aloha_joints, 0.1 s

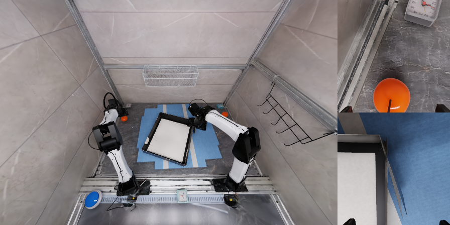R joints 29 110 95 -66 10 46, 367 -137 128, 21 -8 -97, -32 -95 0, 84. L joints 21 127 104 -32 2 1, 540 500 97, 55 19 -82, 33 -94 1, 79. Camera -42 90 799, 64 -2 -77, -3 -100 0
[0.366, 2.216, 1.823, -0.553, 0.038, 0.016, 0.85, 0.507, 1.927, 1.665, -1.148, 0.178, 0.807, 0.91]

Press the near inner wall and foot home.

[0.366, 2.216, 1.823, -0.553, 0.038, 0.016, 0.86, 0.517, 1.977, 1.508, -0.940, 0.192, 0.824, 0.85]
